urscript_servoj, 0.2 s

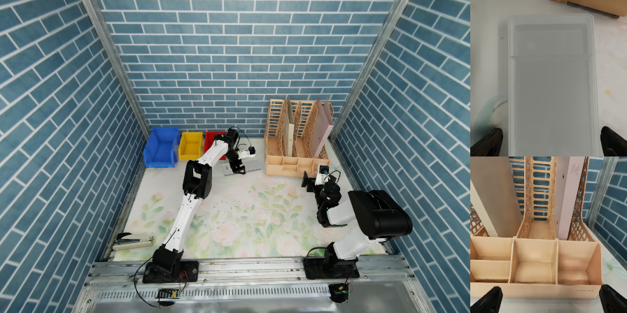R joints 0 91 13 70 9 -4, 370 -325 119, 98 -14 -14, -13 -99 10, 88. L joints -23 155 144 -61 23 52, 504 16 18, 8 -47 -88, -98 -19 1, 88. Camera -165 75 848, 67 -2 -75, -2 -100 1
servoj([0.0073, 1.5825, 0.2212, 1.2261, 0.1585, -0.0711]) # right
rq_move(0) # right
servoj([-0.4017, 2.7134, 2.5062, -1.0700, 0.4095, 0.9162]) # left
rq_move(0) # left

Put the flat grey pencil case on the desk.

servoj([-0.4021, 2.7183, 2.5059, -1.0694, 0.4095, 0.9159]) # left
